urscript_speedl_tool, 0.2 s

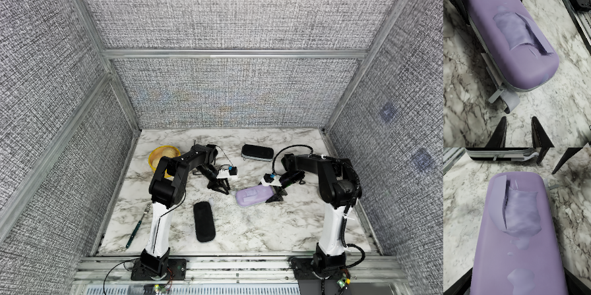R 197 851 426, -77 59 -24, -27 5 96, 83. L 25 836 433, 64 67 -37, -24 -28 -93, 26. Camera 887, 0 77 64, 100 0 0

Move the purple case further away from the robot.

speedl(in_tool([-0.035, 0.109, -0.127, -0.81, -0.02, 0.48]), a=5) # right
rq_move(55) # right
speedl(in_tool([-0.057, 0.126, -0.052, 0.21, -0.47, -1.19]), a=5) # left
rq_move(154) # left
